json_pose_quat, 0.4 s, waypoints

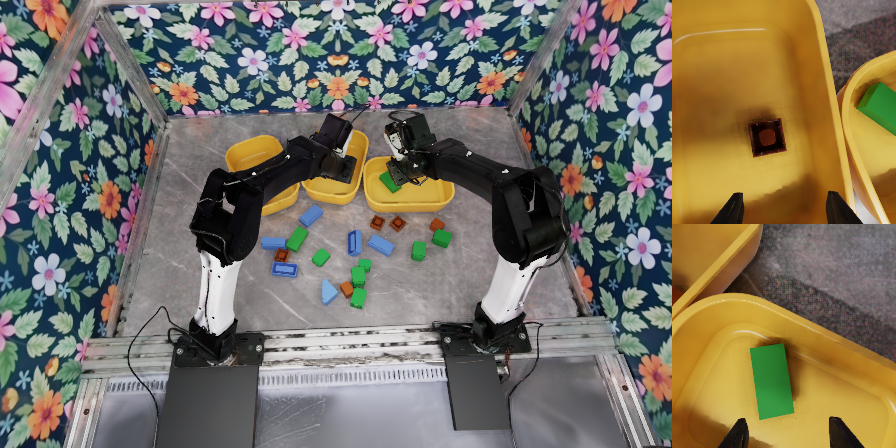R 434 -151 98, 51 13 -85, 39 -92 10, 45. L 442 4 97, 46 -30 -84, -41 -91 10, 47. Camera -156 36 896, 48 -1 -88, -4 -100 -1
{"right": {"position": [0.434, -0.151, 0.098], "rotation": [0.007, -0.939, -0.204, -0.276], "gripper": 0.045}, "left": {"position": [0.442, 0.004, 0.097], "rotation": [0.104, 0.940, -0.188, 0.264], "gripper": 0.047}}

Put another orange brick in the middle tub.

{"right": {"position": [0.356, -0.207, 0.119], "rotation": [0.008, -0.969, 0.050, -0.244]}, "left": {"position": [0.330, -0.005, 0.116], "rotation": [0.104, 0.861, -0.447, 0.219], "gripper": 0.048}}
